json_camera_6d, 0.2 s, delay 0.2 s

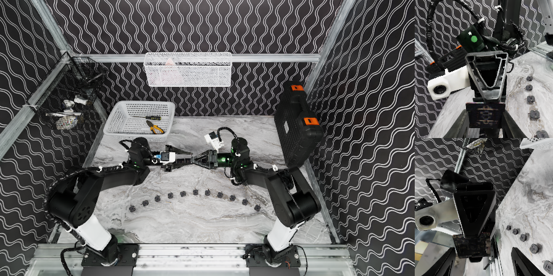R -49 91 783, -100 3 2, 3 24 97, 65. L -72 82 775, 100 1 0, -1 98 -18, 37. Camera 879, 0 -63 -78
{"right": {"position": [-0.049, 0.091, 0.783], "rotation": [-0.025, -0.971, 0.238, 0.027, 0.237, 0.971], "gripper": 0.065}, "left": {"position": [-0.072, 0.082, 0.775], "rotation": [-0.002, -0.181, -0.984, -0.007, 0.984, -0.181], "gripper": 0.037}}

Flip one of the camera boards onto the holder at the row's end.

{"right": {"position": [-0.053, 0.080, 0.776], "rotation": [-0.009, -0.982, 0.188, 0.015, 0.188, 0.982], "gripper": 0.066}, "left": {"position": [-0.072, 0.081, 0.775], "rotation": [-0.004, -0.177, -0.984, -0.006, 0.984, -0.177], "gripper": 0.031}}
